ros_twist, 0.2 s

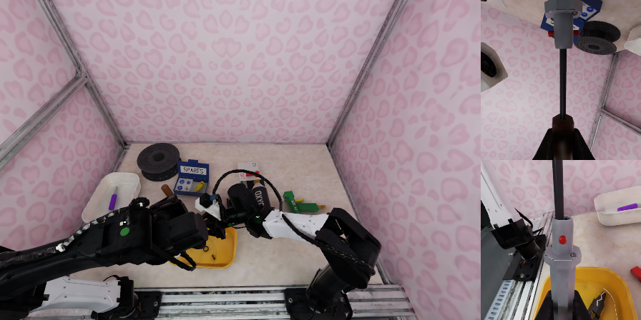R 182 89 177, -17 95 -27, 96 9 -27, 17. L 203 141 317, 90 11 -43, -24 93 -27, 18. Camera -105 -28 828, 66 -4 -75, -2 -100 3

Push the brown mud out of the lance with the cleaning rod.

right_twist: {linear: {x: 0.000, y: 0.002, z: 0.003}, angular: {x: 0.00, y: -0.01, z: 0.01}}
right_gripper: {position: 0.000}
left_twist: {linear: {x: 0.027, y: 0.045, z: 0.124}, angular: {x: 0.00, y: 0.02, z: -0.01}}
left_gripper: {position: 0.000}
